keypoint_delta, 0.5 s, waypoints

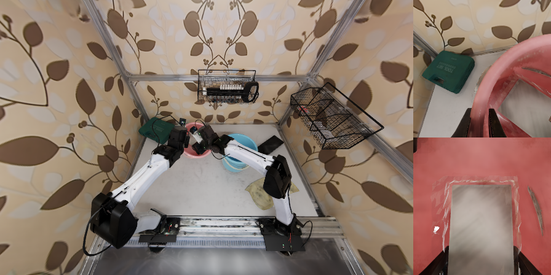R -57 622 451, -51 70 50, 67 -4 74, 65. L -154 547 462, -14 50 85, 96 28 -1, 18. Camera 798, 0 78 63, 100 0 0

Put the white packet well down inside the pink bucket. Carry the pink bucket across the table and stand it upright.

R472549527520516498512515486 L500500500483494500517504500
